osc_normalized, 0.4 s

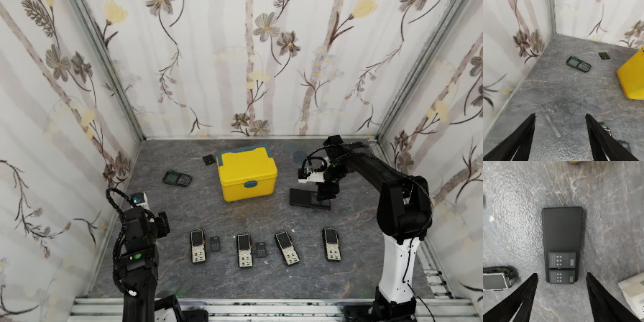R 414 -203 75, 4 21 -98, 98 -18 0, 68. L 279 387 163, 78 20 -59, 25 -97 0, 70. Camera -100 94 904, 63 0 -78, -2 -100 -2

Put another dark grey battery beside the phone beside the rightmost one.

[0.001, 0.002, -0.044, 0.000, 0.000, 0.000, -0.43, 0.000, 0.000, 0.000, 0.000, 0.000, 0.000, -0.48]
